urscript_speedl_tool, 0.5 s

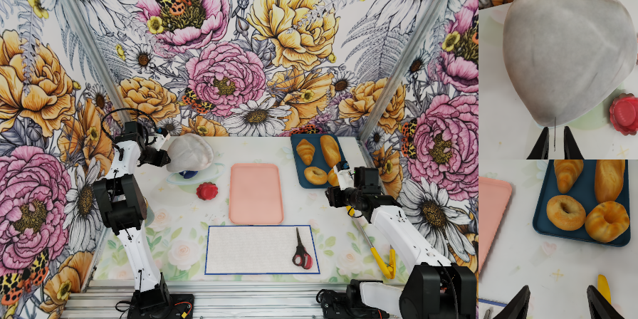R 346 746 472, -11 75 66, 99 0 17, 59. L -309 759 638, 34 83 44, 90 -15 -41, 16. Camera 886, -1 76 65, 100 1 0

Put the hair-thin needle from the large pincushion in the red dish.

speedl(in_tool([0.000, 0.000, 0.000, 0.00, 0.00, 0.00]), a=5) # right
rq_move(92) # right
speedl(in_tool([0.001, 0.003, 0.001, 0.00, 0.00, 0.00]), a=5) # left
rq_move(247) # left
